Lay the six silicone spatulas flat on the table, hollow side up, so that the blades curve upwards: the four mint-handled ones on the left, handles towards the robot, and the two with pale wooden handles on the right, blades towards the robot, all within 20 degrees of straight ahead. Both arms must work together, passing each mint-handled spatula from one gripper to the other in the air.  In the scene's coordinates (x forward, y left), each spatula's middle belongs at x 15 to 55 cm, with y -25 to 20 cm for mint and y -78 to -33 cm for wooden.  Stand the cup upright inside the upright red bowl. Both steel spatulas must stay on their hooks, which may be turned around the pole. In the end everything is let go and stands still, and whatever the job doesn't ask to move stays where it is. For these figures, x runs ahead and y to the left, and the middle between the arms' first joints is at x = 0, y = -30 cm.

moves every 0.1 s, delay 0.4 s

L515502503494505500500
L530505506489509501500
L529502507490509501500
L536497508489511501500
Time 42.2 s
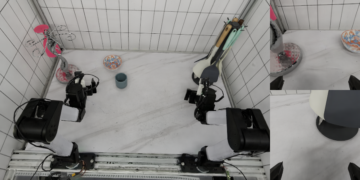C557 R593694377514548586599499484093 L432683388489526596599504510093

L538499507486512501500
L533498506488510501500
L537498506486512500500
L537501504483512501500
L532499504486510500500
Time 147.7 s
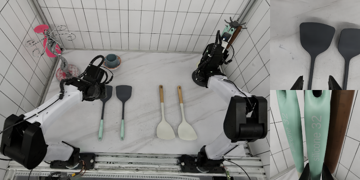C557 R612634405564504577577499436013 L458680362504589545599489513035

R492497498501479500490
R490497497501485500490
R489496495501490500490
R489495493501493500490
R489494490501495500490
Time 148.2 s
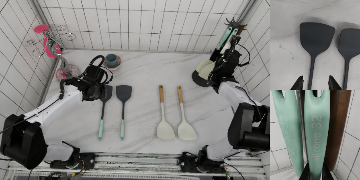C557 R614634404539504592592501461013 L458680362504589545599489513035

R490492488501496500490
R491490486502497500490
R491489484502498499490
R491489482502498499490
R492490485
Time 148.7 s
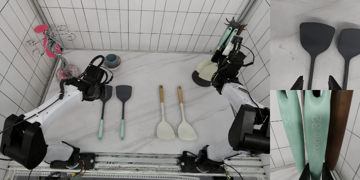C557 R613634404531505595595501469013 L458680362504589545599489513035

R493493486
R493496488
R493494487
R493493486503499499490
R492490486504499499490
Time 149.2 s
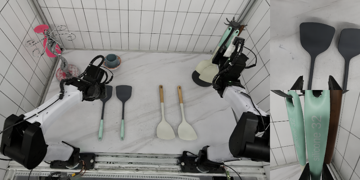C557 R612632399531505595595501469013 L458680362504589545599489513035

R493487488505499499490
R493487492505499499490
R493487494505499499490
R493488495504498499490
R493489495504498499490
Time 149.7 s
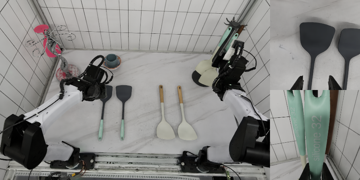C557 R612634396531507595595501469013 L458680362504589545599489513035

R493488495504498499490
R494489496504499499490
R496491498504499499490
R499495499
R500497500
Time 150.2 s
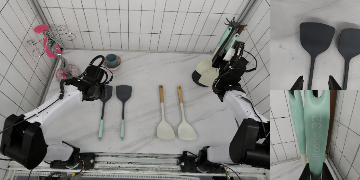C557 R611634395530507595595501469013 L458680362504589545599489513035

R501497500
R501497500
hold
hold
hold
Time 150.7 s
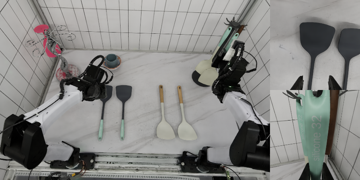C557 R610632394529504596596501471013 L458680362504589545599489513035

hold
R497500486 L512496505502498493500
R492499471 L525493510505496486500
R492499471 L527492511505496485500
R489499473502502507490 L535489515507495481500
R487505479503503515490 L539487518508494478500
R491514486500503514490 L532489515507495482500
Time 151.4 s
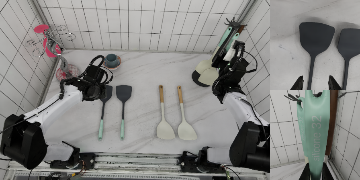C557 R609631392529503596596502471013 L459680362505589546598487513035

R492513488501504518490 L535487516507494479500
R492511490503506521490 L538487518507493477500
R492511492502505517490 L531490514506495481500
R491512494503505519490 L534490515506495480500
R492512495504507521490 L537487516507494478500
